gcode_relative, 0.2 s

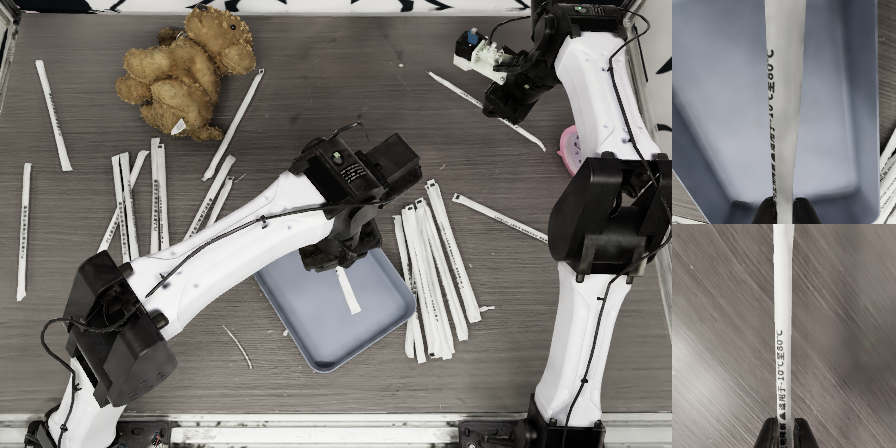R 515 -285 65, 14 22 -97, 80 -60 -2, 7. L 256 -29 109, -3 2 -100, 33 -94 -3, 7. Camera 52 -29 843, 32 0 -95, 0 -100 0

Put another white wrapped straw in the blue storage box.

T1 G91 G1 X0.0 Y0.0 Z0.0 A0.0 B0.0 C0.0 S5.5
T2 G91 G1 X-6.7 Y-5.1 Z-23.4 A0.0 B-0.1 C4.7 S6.0
